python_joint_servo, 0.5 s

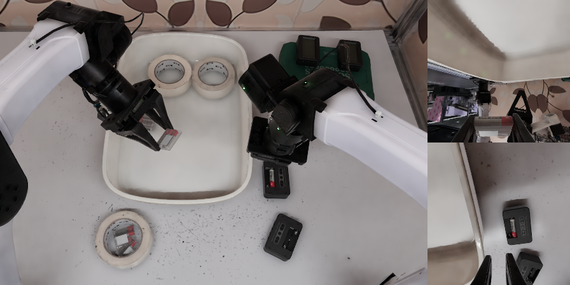R joints 33 96 77 -62 6 46, 292 -138 127, 18 1 -98, -24 -97 -5, 14. L joints -20 121 109 -88 44 -76, 313 69 170, -36 -61 -71, 87 -50 -1, 41. Camera 0 2 729, 47 -5 -88, -4 -100 4
right.servo_j([0.573, 1.679, 1.339, -1.079, 0.098, 0.810])
right.gripper.move(0.014)
left.servo_j([-0.346, 2.111, 1.897, -1.534, 0.764, -1.321])
left.gripper.move(0.041)

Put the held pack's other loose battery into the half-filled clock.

right.servo_j([0.866, 1.186, 0.994, -0.469, 0.157, 1.448])
right.gripper.move(0.024)
left.servo_j([-0.361, 2.104, 1.881, -1.502, 0.771, -1.341])
left.gripper.move(0.025)
